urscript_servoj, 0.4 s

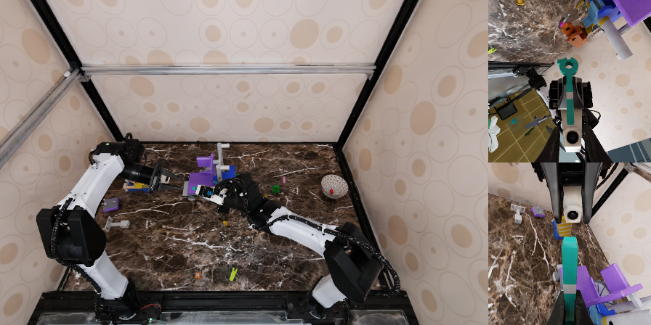R joints 45 89 56 15 -16 -37, 306 62 226, 46 83 -31, 83 -27 50, 10. L joints -2 102 94 -87 67 -51, 308 142 272, -6 -92 -38, 81 -26 53, 24. Camera -109 -58 888, 64 -1 -77, 0 -100 1
servoj([0.7863, 1.5523, 0.9708, 0.2537, -0.2726, -0.6442]) # right
rq_move(229) # right
servoj([-0.0434, 1.7797, 1.6386, -1.5124, 1.1767, -0.8863]) # left
rq_move(190) # left

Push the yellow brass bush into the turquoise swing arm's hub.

servoj([0.7874, 1.5500, 0.9653, 0.2654, -0.2805, -0.6485]) # right
rq_move(246) # right
servoj([-0.0462, 1.7691, 1.6291, -1.5356, 1.1952, -0.8899]) # left
rq_move(192) # left
